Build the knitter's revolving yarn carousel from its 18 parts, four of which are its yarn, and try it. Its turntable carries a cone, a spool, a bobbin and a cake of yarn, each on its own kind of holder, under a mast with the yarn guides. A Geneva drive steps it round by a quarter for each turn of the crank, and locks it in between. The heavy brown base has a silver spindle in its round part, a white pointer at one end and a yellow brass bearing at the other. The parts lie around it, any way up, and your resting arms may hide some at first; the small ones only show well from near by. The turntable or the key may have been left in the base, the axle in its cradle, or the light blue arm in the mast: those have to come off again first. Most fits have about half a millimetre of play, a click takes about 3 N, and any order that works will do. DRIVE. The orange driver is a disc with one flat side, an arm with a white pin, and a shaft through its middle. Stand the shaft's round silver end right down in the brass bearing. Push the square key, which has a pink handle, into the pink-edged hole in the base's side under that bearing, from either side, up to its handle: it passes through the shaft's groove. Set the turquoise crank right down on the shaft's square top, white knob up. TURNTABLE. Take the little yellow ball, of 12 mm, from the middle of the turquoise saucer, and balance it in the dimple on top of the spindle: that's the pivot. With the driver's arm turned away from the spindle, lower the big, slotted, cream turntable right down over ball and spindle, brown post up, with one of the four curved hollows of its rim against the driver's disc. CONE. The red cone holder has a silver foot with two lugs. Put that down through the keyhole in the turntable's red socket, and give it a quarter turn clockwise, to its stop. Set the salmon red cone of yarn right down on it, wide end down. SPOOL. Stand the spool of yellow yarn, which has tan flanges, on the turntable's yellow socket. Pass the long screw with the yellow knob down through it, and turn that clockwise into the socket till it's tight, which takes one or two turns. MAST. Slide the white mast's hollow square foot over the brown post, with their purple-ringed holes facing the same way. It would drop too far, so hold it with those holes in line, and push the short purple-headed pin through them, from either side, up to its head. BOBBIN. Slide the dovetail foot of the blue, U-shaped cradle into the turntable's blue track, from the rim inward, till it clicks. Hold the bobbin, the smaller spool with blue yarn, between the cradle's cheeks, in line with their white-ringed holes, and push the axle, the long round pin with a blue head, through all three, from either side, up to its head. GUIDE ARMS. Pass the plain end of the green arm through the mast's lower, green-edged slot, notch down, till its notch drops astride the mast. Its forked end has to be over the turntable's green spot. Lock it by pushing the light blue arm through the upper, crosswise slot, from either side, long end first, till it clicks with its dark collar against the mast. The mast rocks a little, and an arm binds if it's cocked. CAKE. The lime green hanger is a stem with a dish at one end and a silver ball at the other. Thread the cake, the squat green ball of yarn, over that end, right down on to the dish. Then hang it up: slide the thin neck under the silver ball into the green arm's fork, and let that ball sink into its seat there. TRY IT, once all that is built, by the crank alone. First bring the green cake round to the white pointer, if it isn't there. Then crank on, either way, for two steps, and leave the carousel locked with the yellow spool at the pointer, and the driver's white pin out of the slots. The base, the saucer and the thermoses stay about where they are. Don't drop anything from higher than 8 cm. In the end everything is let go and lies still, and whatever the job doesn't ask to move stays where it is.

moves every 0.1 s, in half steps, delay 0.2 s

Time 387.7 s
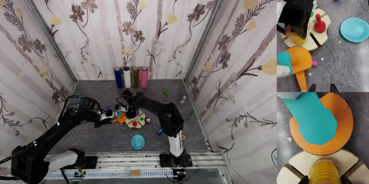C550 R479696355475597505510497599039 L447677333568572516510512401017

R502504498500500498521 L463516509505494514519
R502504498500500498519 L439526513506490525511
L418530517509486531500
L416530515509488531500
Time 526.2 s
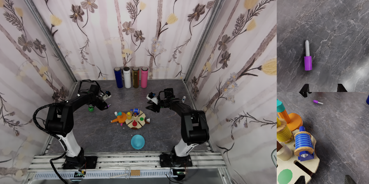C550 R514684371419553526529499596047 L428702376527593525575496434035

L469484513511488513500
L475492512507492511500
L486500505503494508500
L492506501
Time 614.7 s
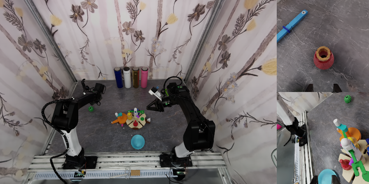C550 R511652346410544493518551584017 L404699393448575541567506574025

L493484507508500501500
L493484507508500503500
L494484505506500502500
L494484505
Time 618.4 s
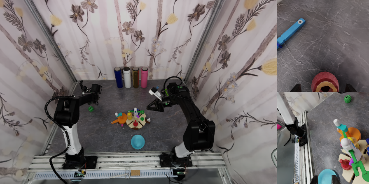C550 R511652346410544493518551584017 L395707400447573543567505574054

L500492504
L500494504
hold
hold
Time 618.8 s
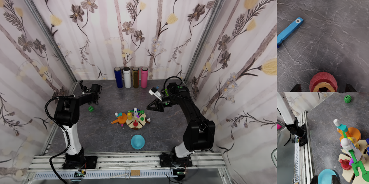C550 R511652346410544493518551584017 L396707401448573543567504574054

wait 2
L500498500500500500460
L500498500500500500460
L500498500500500500463
L500498500500500500470
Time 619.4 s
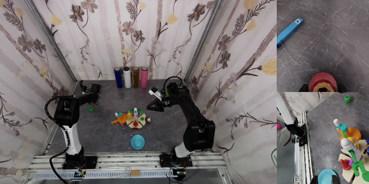C550 R511652346410544493518551584017 L396707401448573544567504574034

L500498500500500500470
L500498498500500500470
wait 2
L501492492496500502490
L499486484492500501490
L502450472490500501490
L505412462490500501490
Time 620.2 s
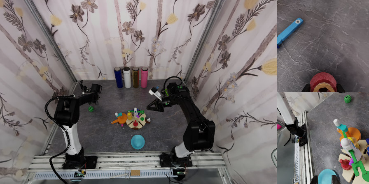C550 R511652346410544493518551584017 L396707401448573543567504574031

L508376449
L513356441
L520362427500502500490
L527378418498504500490
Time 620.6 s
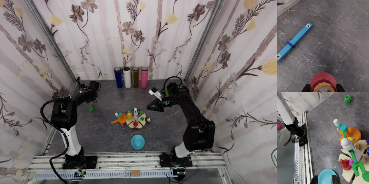C550 R511652346410544493518551584017 L395696397447575540567507574031

L559406421498514500490
L584422431500522500490
L597450448500526500490
L596476456498526502490
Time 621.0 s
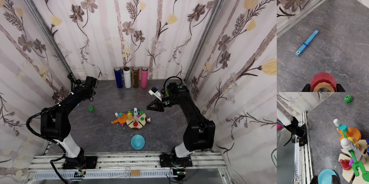C550 R511652346410544493518551584017 L401675387450573546570504571031

L585494463496524502490
L582504461496524502490
L580502458498526502490
L580498456498526502490
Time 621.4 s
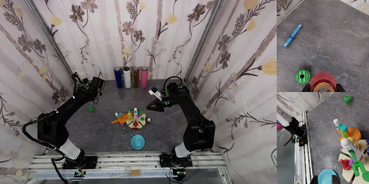C550 R511652346410544493518551584017 L417669382458573554581503559031

L580496455500526502490
L580498453498528502490
L576502450498528502490
L573500448498528502490
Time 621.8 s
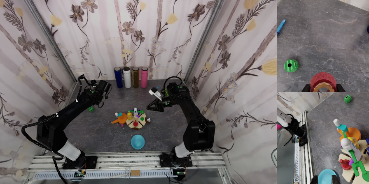C550 R511652346410544493518551584017 L430668377467573560589503546031

L573502444498528502490
L573502440498530502490
L572502436498530504490
L568504433498530504490
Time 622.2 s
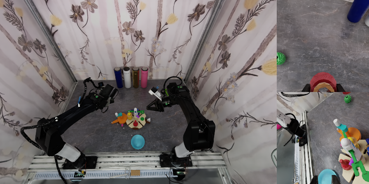C550 R511652346410544493518551584017 L443668370477572565595502532031

L564504433498530504490
L558504431498530504490
L556504428498530504490
L556504426498532504490
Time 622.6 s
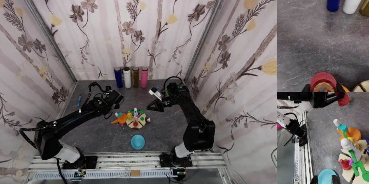C550 R511652346410544493518551584017 L455667361488572568599502516031

L554506424498532504490
L551506422498532504490
L549506420498532504490
L551506422500534502490
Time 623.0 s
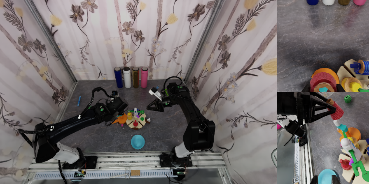C550 R511652346410544493519551584017 L465666350500572570600502499031

L552508424500534502490
L556508428500534500490
L542506451500524500490
L550512474502518498490
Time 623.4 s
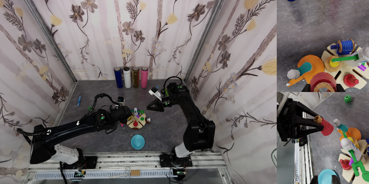C550 R511652346410544493519551584017 L473666338512572569598502481031

L561520493502516498490
L574526500502514498490
L564524499502512498490
L550524502500510496490
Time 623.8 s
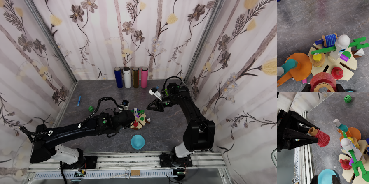C550 R511652346410544493519551584017 L480667334518571568596502472031

L536522507502506496490
L529528510
L526538506500504502490
L518538505
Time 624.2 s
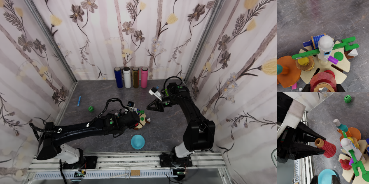C550 R511652346410544493519551584017 L486671335521571567595501469031

L512536505
L508536505
L506538504498502506490
L506540504498500506490
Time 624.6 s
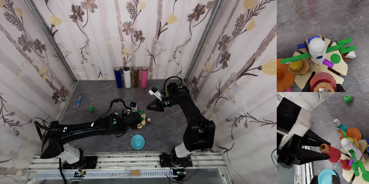C550 R511652346410544493519551584017 L489673336522571567595501468031

L506538502498500506490
L504532500
L500524500
L498520500
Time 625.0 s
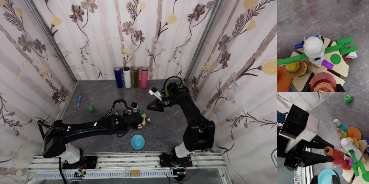C550 R511652346410544493519551584017 L490676337521571567595502468031

L498522500
L498522500
L498522500
L496520498
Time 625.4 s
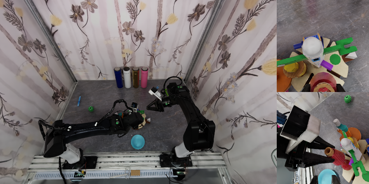C550 R511652346410544493519551584017 L491676337521571567595501468031

L498514500
L498506500
hold
hold
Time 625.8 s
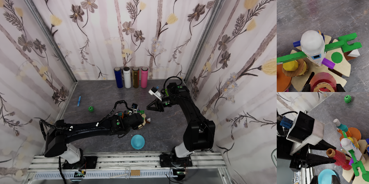C550 R511652346410544493519551584017 L490679337520572566595503468031

hold
L504502498
L506504497
L508508497
L508510497
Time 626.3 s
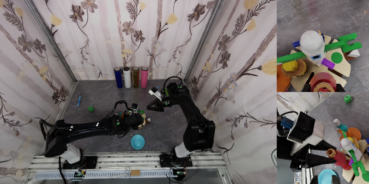C550 R511652346410544493519551584017 L490679337520572566595503468031

L508510497500500496490
L506514497
L504524496
L506530497
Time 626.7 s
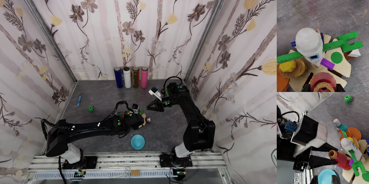C550 R511652346410544493519551584017 L491681337520572566595503468031

L508534499
L508532499
L506528499
L506520499
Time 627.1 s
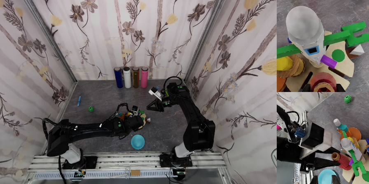C550 R511652346410544493519551584017 L491686337520572566595503468031

L506516499500500498490
L504516498
L502518496
L500518496
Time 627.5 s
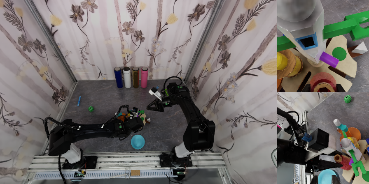C550 R511652346410544493519551584017 L491690337521572566595503468031

L502512498
L502508498
L500506496
L500506496
